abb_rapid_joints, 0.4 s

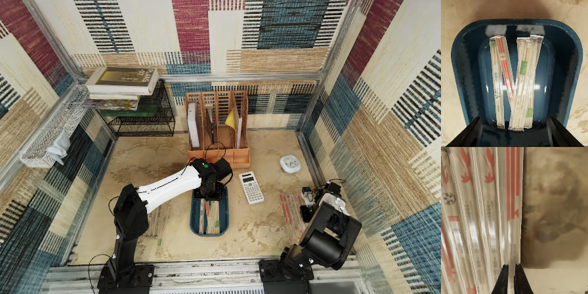R joints -39 85 41 -40 -5 -39, 195 -444 19, 13 1 -99, 0 -100 -1, 9. L joints -53 117 104 -73 -5 -51, 262 -13 115, 9 1 -100, -2 -100 -1, 69. Camera -112 -59 915, 63 -1 -77, -3 -100 -1
T_ROB_R: MoveAbsJ [-39.2,84.5,40.7,-39.8,-5.4,-39.2], vmax, fine, tool0;
T_ROB_R: g_MoveTo 8.6;
T_ROB_L: MoveAbsJ [-53.4,117.3,104.1,-72.9,-5.5,-51.3], vmax, fine, tool0;
T_ROB_L: g_MoveTo 69.0;

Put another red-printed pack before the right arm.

T_ROB_R: MoveAbsJ [-39.1,84.8,40.0,-37.7,-6.9,-39.5], vmax, fine, tool0;
T_ROB_R: g_MoveTo 0.0;
T_ROB_L: g_MoveTo 70.3;
